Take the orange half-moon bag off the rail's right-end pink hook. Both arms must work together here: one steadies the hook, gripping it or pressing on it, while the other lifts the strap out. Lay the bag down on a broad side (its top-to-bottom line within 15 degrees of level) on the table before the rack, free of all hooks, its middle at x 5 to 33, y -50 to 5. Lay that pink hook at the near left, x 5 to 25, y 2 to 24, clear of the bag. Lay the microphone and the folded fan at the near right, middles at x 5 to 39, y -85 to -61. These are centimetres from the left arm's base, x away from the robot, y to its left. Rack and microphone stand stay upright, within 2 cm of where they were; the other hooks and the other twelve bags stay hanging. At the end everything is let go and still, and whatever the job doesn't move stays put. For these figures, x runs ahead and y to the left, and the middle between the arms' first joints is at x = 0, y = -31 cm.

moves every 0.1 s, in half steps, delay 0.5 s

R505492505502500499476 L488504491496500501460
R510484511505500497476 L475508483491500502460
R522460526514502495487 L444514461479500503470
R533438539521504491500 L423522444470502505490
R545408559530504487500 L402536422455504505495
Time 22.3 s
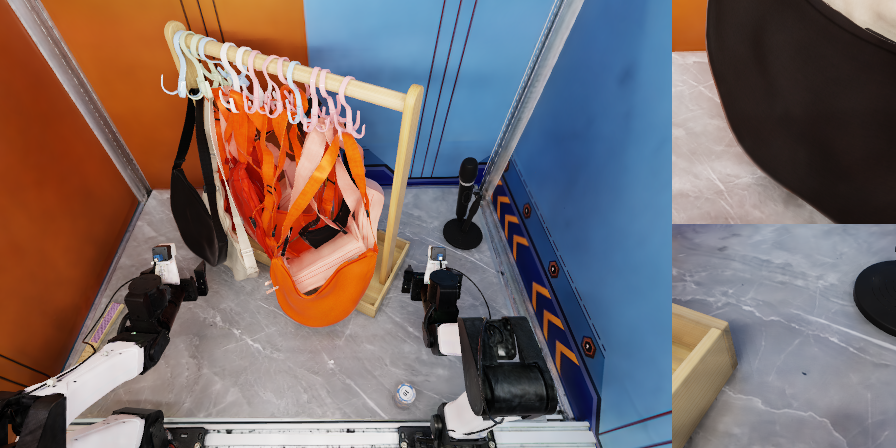C551 R557701375509541591600499491094 L403683370493531595600506505094

R550388570539504485500 L397550410445510505500
R554382573541502484500 L397556402441514506500
R552382573541502484500 L402554399443518504500
R550380570542502482500 L410554399446522503500
R548376570542502482500 L409552403450524504500
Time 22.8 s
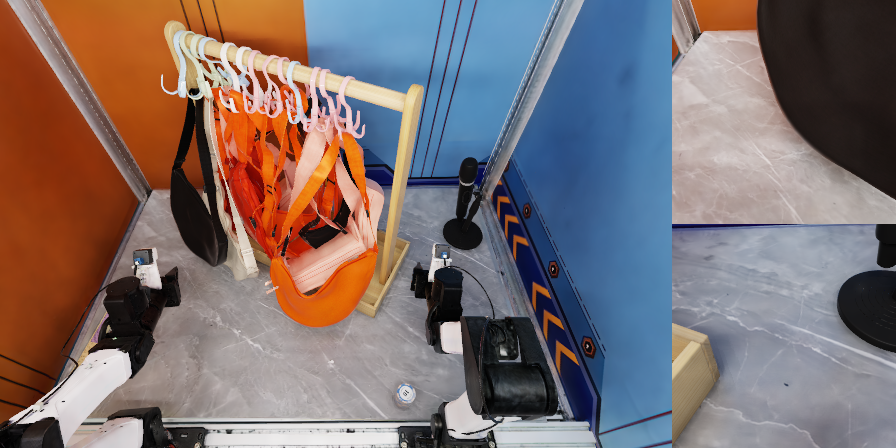C551 R562697378513536592599496488071 L388684363485541590599508512046

R546382563540502481500 L419544414456526503500
R542392556537502485500 L428534424464526503500
R529416542530500487500 L454520447474524504500
R521434532523500489500 L470510464483522504500
R510454519517498492500 L493502486491518502500
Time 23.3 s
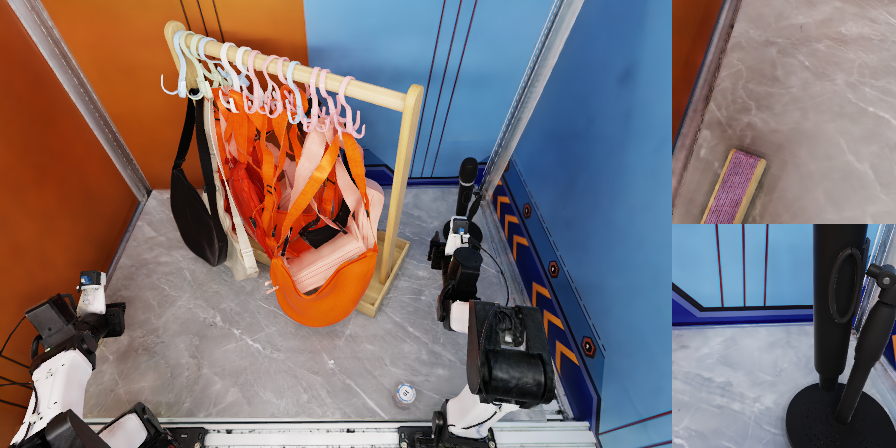C551 R573679392519514597598490483071 L359694343479569569598515514046

R505464514512498495500 L503496497498514500500
R504472509509498496500 L508494502500510498500
R502476509509500498500 L505492503503506497500
R504476507509500498500 L505492505503506497500
R504476507509500498500 L503490505505504497500
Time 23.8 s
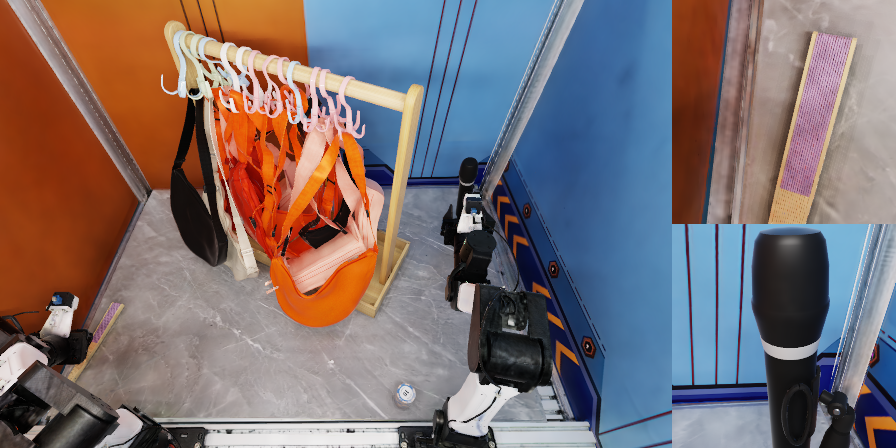C551 R579667399520499598597487480071 L346700331482581556598519504046

R502480507507500498500 L503492505
R503486505 L503496503
R501494502 L503498503
hold
hold
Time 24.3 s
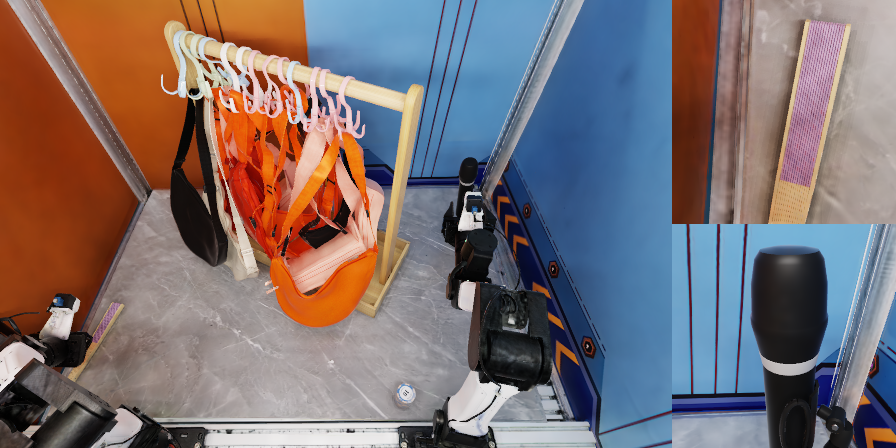C551 R579665400520497598597486480071 L346700330483581556598520501046

hold
hold
R502502509 L497508505
R504500517 L496518509
R507500537 L491538518
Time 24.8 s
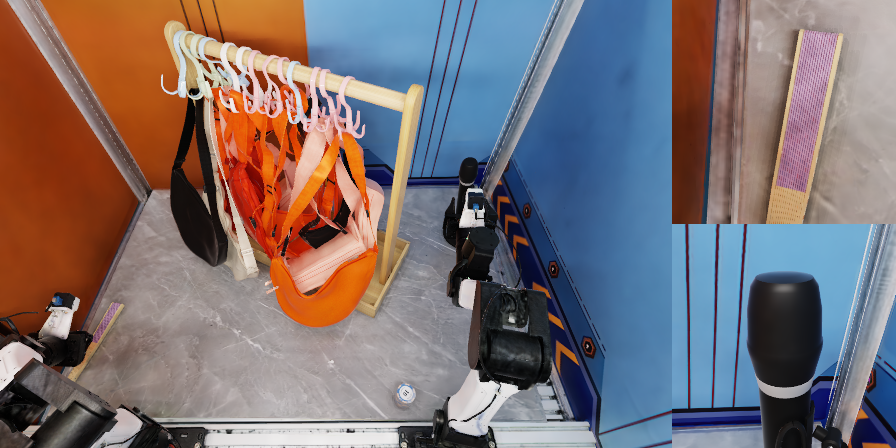C551 R580663401520494598597486480071 L347699331485580558598518500046

R510500550 L489554526500502500500
R512504565 L491570529
R515510572493500502500 L493578527
R513514571491500502487 L493564519
R512516567491500504487 L490550514503496505500
R509518554491500504493 L490532508502496507500
R508522543491500504500 L495526505501496504500
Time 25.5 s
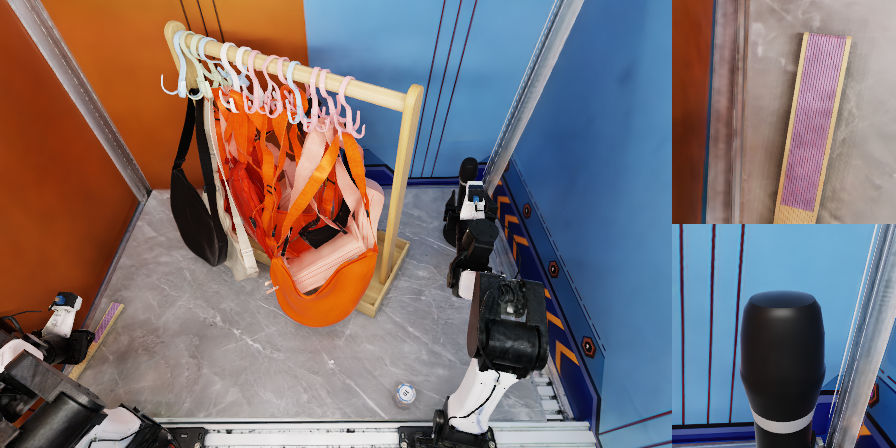C551 R582661409520491598597486479071 L345705334487581557599517498046

R505522530491500502500 L500520502
R503522521491500502500 L503518497
R499520512491500502500 L505518495
R499518506491500502500 L508518494
R499516504493500502500 L508518492496496499460
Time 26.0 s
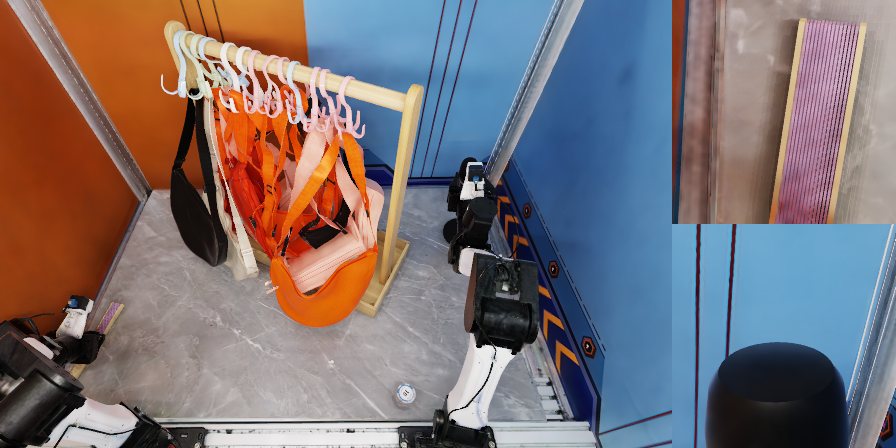C551 R584660422520491598597486479058 L344714337487580559598518498046

R499516504493500502500 L510518492496496499460
R497512503495500503500 L508516492496496499473
R497514503493500502500 L501510494
R498512501 L501508494
R498510501 L501508494
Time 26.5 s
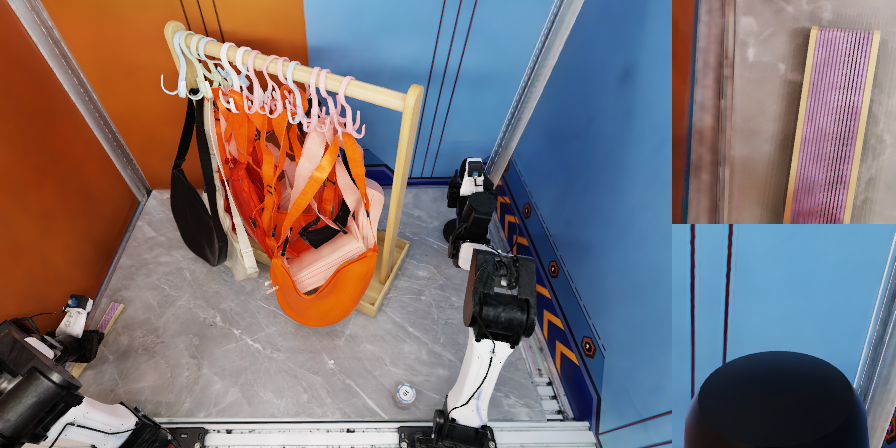C551 R585661424520493598597486479058 L343714338486579559598519498026

R500504500 L504508493
L504506493
L504506493
L506506493
L505506495
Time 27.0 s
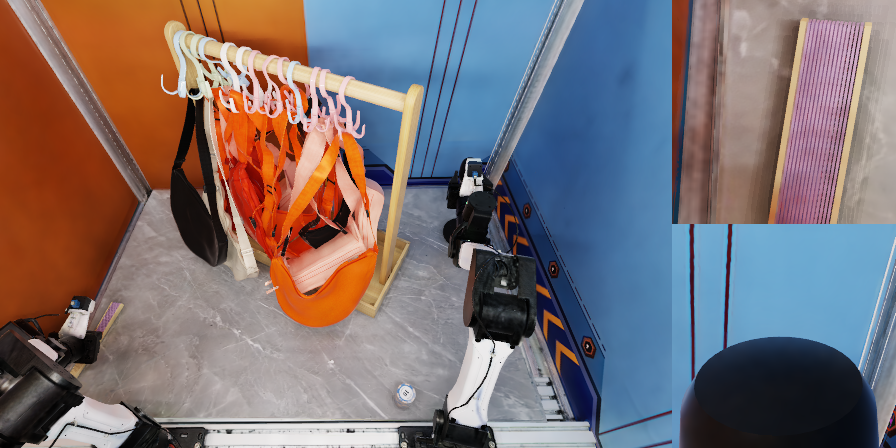C551 R585663424520495598597486480058 L344715338485579559598519499000

L505506495
L505506495
L505506495
L505506495
L505506495
L503504495
L503504497
L503504497
L503504497
L503504497
L503504497
L503504497
L503504497
L503504497
L503504497
L503504497
L503502497499500498540
L503502497499500498540
L507506496497500495533
L514512495496502493508
L516512496496502493500
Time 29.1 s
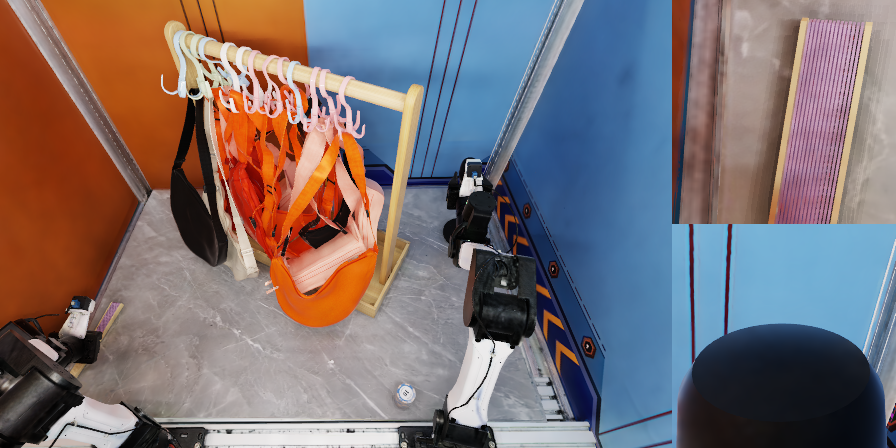C551 R585663424520496598597486480058 L344715338485579559598519499000

L516512496496502491500
L516512496496502491500
L516512496496502491500
L516514496496502491500
L516516496497502489500
